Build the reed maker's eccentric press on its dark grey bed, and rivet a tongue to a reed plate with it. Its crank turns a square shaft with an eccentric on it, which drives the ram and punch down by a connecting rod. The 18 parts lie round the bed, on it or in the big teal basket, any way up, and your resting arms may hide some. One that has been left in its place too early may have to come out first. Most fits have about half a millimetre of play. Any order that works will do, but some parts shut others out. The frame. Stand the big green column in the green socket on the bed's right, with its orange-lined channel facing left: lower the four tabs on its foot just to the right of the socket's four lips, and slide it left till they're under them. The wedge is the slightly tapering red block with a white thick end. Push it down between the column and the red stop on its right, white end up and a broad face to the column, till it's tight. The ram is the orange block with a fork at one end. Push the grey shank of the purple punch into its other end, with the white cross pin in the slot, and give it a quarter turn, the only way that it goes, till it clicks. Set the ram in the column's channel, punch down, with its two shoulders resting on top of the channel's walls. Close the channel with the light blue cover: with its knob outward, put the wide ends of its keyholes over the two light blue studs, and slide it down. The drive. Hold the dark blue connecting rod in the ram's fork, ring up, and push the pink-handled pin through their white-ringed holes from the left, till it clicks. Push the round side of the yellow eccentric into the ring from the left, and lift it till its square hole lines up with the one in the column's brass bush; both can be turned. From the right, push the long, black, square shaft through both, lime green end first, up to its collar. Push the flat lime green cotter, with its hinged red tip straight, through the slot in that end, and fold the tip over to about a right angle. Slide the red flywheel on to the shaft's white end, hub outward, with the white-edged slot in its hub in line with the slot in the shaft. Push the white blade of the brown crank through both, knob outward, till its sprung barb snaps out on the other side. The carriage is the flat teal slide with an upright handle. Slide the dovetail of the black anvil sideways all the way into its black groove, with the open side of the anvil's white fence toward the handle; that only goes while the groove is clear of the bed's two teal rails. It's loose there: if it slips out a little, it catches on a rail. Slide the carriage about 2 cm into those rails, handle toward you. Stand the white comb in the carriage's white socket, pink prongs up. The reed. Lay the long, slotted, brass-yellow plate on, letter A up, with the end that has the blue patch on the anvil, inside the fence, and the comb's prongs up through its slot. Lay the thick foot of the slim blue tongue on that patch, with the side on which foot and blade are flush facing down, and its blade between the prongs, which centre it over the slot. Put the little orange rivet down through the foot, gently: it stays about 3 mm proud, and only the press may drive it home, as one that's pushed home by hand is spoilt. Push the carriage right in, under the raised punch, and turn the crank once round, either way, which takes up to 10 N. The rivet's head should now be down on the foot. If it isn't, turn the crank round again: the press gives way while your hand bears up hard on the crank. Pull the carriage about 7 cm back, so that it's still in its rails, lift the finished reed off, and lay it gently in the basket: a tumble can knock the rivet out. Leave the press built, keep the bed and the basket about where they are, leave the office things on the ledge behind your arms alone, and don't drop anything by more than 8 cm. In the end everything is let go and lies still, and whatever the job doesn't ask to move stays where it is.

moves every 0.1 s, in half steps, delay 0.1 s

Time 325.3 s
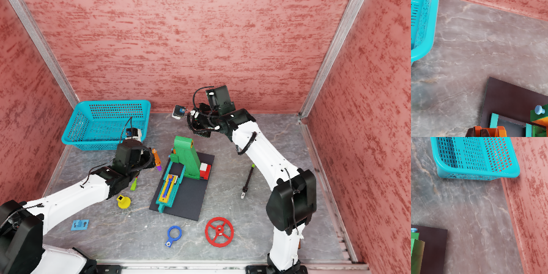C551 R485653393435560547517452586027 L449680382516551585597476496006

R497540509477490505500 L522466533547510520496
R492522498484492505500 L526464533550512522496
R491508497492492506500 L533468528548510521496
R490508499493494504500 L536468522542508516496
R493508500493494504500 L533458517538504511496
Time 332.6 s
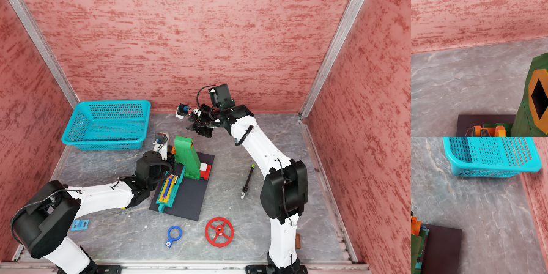C551 R485658395431562538515461591027 L468678384523527593597499476006

L511504498502496499496
L511504498
L511504498502498499496
L506500498
L506500498
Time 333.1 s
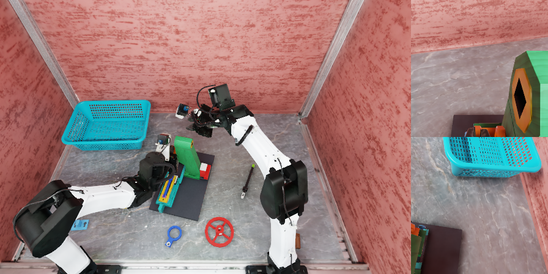C551 R485658395431562538515461591027 L470678384522527594597500477006

L506500498
L506500498
L506500498
L506500498
L504500499
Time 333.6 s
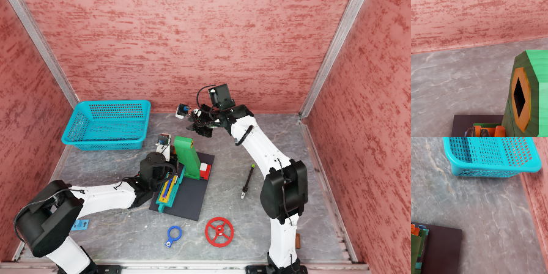C551 R485658395431562538515461591027 L470678384521527594598500478006

L504500499
L504500499
L504500499
L504500499
hold
L501504502
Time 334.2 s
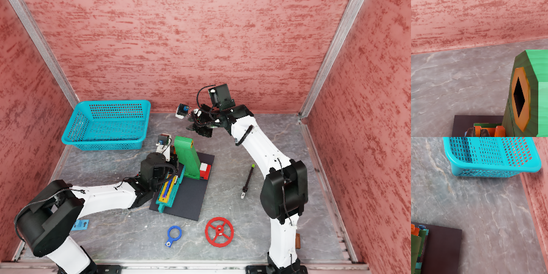C551 R485658395431562538515461591027 L470678384521526594598500478006

L498508501500498500496
L498508501500498500514
L500508500498500501507
L499508498498500501505
L498508497
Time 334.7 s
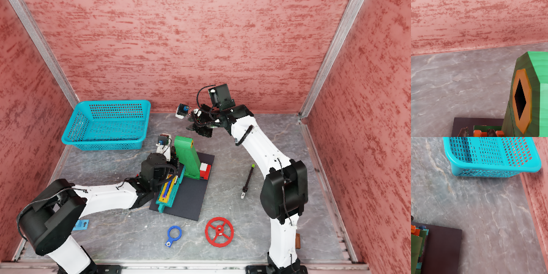C551 R485658395431562538515461591027 L470678384520525595598498480013

L496510498496502505500
L496510498497502507500
L496510498497502507500
L494508487496500505500
L491506479496500505500
L488502467496500505500
L486500457496500505500
L484498453496500505500
L484500465
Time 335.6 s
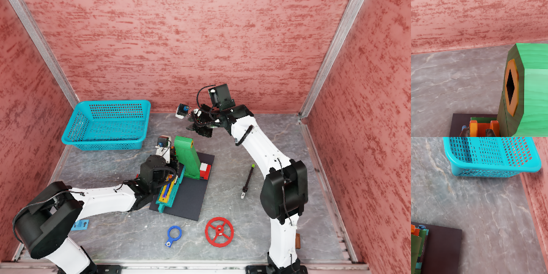C551 R485658395431562538515461591027 L471677380522525594597498477013

L480504473496496505500
L477508477496496505500
L477508472496496505500
L473506474496494505500
L472504475496494505500
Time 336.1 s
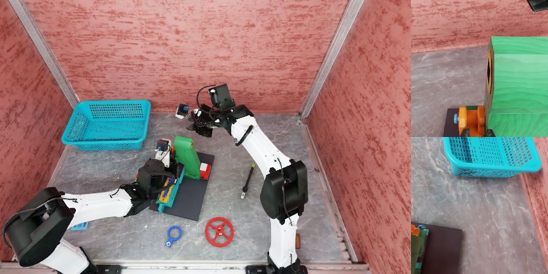C551 R485658395431562538515461591027 L471676376525524594597498475013

L471506478496492505500
L471510481494492506500
L471512488496490508500
L470514491496490508500
L470514494496490508500
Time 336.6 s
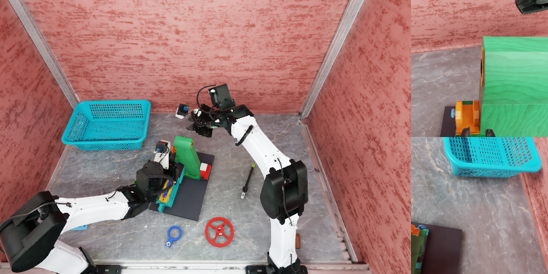C551 R485658395431562538515461591027 L471675374526524594597498474013

L471514493497490507500
L471514493497490507500
L475510495496492505500
L484504498498494504500
L490502499
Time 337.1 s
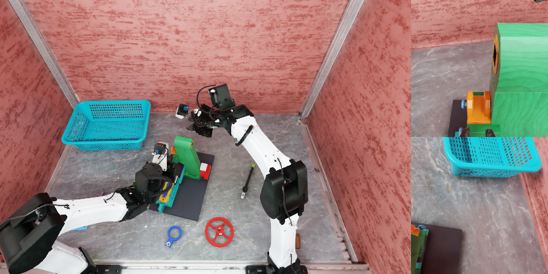C551 R485658395431562538515461591027 L468676373522526594597500477013

L494502502
L497502502
hold
hold
hold
L479508490489492491524
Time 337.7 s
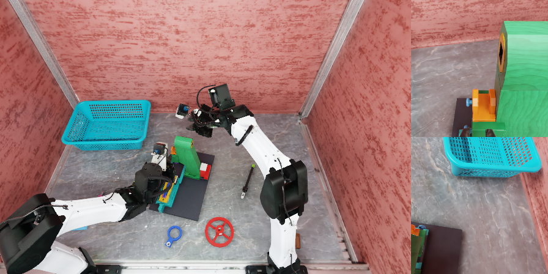C551 R485658395431562538515461591027 L468676373521527594598501478013

L456518481477482484524
L439522469467474476514
L429526465463468474500
L425536463461466473500
L425544463459468474500
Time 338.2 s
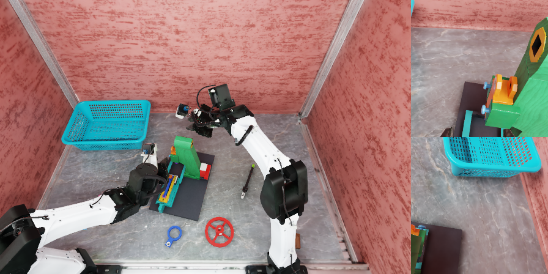C551 R485658395431562538515461591027 L459677368514538592598484492036

L427546462457468475500
L428544459459468474500
L434542458458470473500
L437538455457472471500
L440536456457472471500
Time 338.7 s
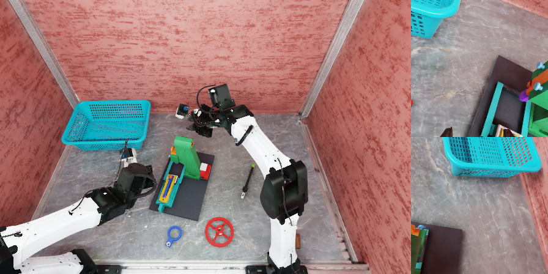C551 R485658395431562538515461591027 L445682361504555583593468517036

L442534456459472470500
L445528457459474470500
L447526456460474469500
L449524455460474469500
L452526453460476469500
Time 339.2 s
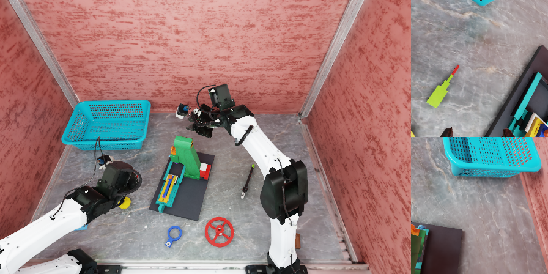C551 R485658395431562538515461591027 L431687354500572569580458543036

L452526453460476469500
L455526453460478469500
L456524452460478469500
L459524453459478467500
L461522452461480466500
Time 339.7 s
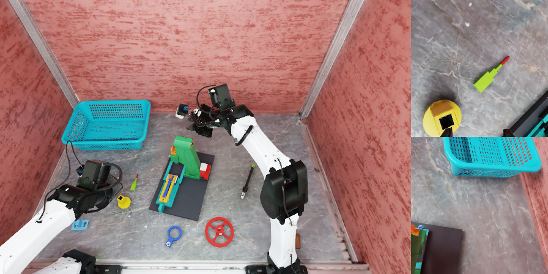C551 R485658395431562538515461591027 L418692347501585552561458567036

L461522452461480466500
L462522450461482466500
L465522451461484466500
L465524451461484463500
L468524452461484463500
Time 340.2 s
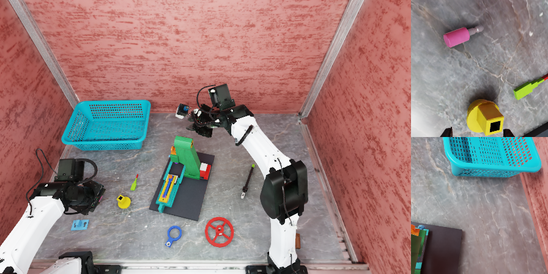C551 R485658395431562538515461591027 L406697339508593535536465586036

L468524452463484462500
L469522453463484462500
L467520454465484461500
L467518454466482463500
L487510466476492471500
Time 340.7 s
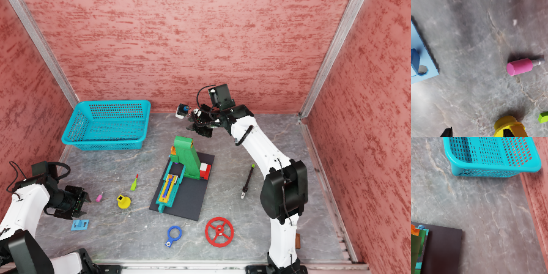C551 R485658395431562538515461591027 L393702332520596518513479597036

L492508467476492471500
L493506468477492469500
L488508467475488469500
L498506472481492474500
L507502474485496477500
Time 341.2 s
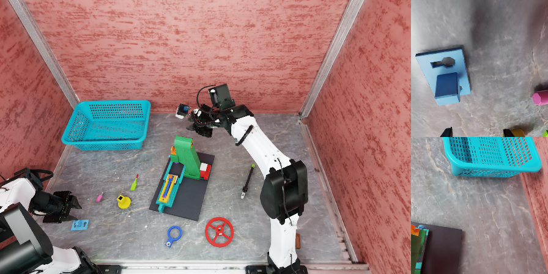C551 R485658395431562538515461591027 L387705328529595510502489599036

L508500476485496477500
L503502476485494477500
L506502479485494477500
L507500478485494477500
L507498478485494477500
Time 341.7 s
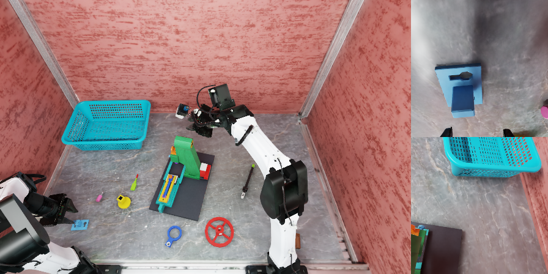C551 R485658395431562538515461591027 L384707326533594507497493600036

L507500478485492477500
L513498480486494478500
L519496482490498481500
L522492486491500482500
L522492486491500482500
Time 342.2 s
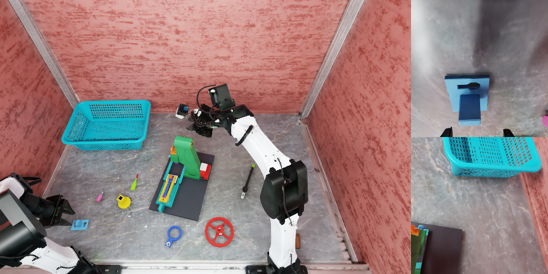C551 R485658395431562538515461591027 L382708325535593506494496600036

L522492486491500482500
L522492486491500482500
L520494487492498484500
L518494488494498487500
L513496491496498493500
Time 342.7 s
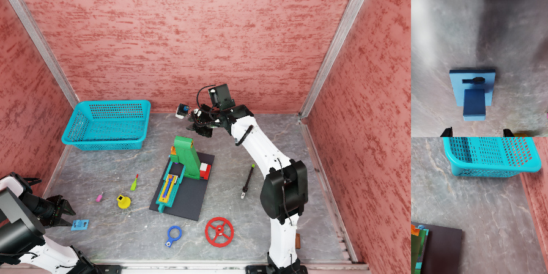C551 R485658395431562538515461591027 L384707324541591503494499600036

L508496497
hold
hold
hold
hold
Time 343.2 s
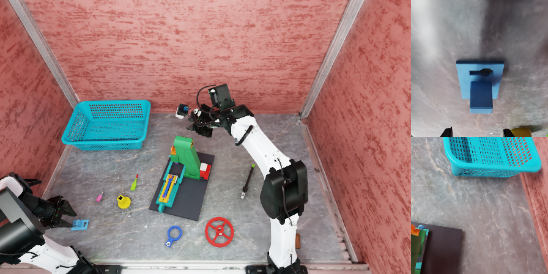C551 R485658395431562538515461591027 L385707323542591502493501600036

L502508503
L503516505501500502500
L504524507
L506530506
L508534504
L507534503
L505528504
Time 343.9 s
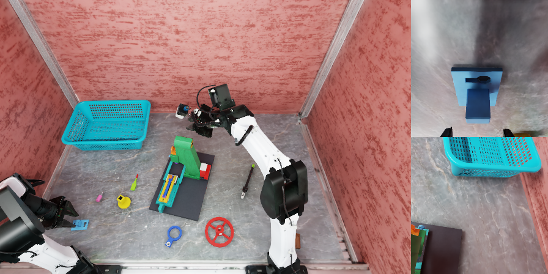C551 R485658395431562538515461591027 L386710324542591502493500600036

L507526503
L507526503
L510526501
L509524499
L507522500
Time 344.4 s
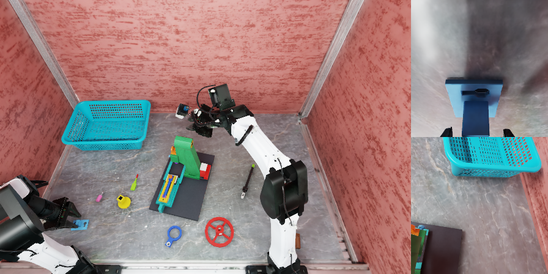C551 R485658395431562538515461591027 L387713324542591503493500600036

L506518501502500499488
L504516499502500499488
L504514499500502500493
L505512497
L505512497
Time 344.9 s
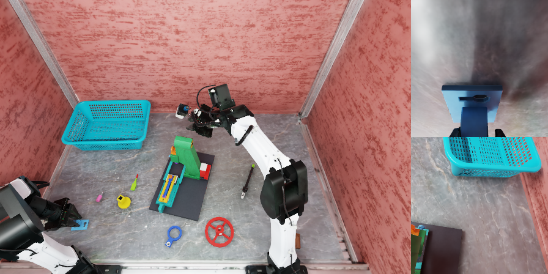C551 R485658395431562538515461591027 L387713324542591503493500600025

L503512498
L503510498500500500476
L502506499500500500476
L500504500500500500484
L500504500500500500484
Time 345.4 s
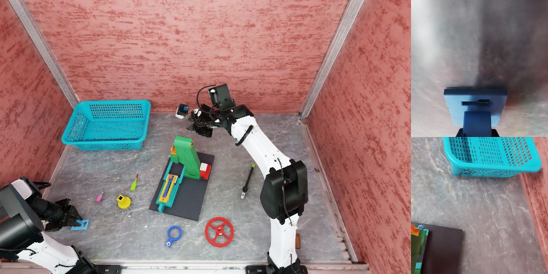C551 R485658395431562538515461591027 L388714324542590503494500600017

L500504500500500500484
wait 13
L503478501502502499490
L508452502
L514440510516514502490
L518428517528524506490
L519436521539532508490
L520450523540536507490
L520462523540538507490
